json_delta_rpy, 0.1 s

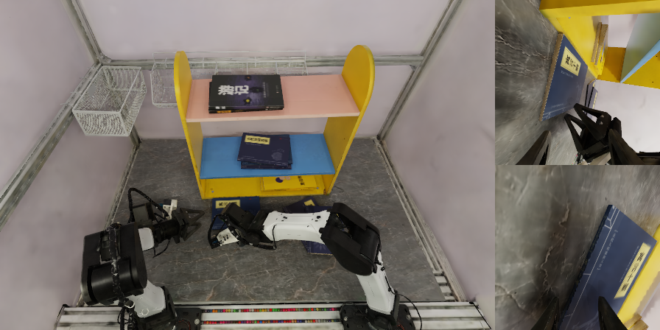R 287 101 23, 48 25 -84, 74 39 55, 38. L 294 233 72, 50 -79 -35, 21 -29 94, 56. Camera -134 71 872, 64 -1 -77, -2 -100 0

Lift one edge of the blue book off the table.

{"right": {"position": {"x": 4.7, "y": 1.2, "z": -1.2}, "rotation": {"roll": -0.1, "pitch": 0.4, "yaw": -0.1}, "grip": 0.42}, "left": {"position": {"x": 0.5, "y": -0.6, "z": -1.2}, "grip": 0.61}}
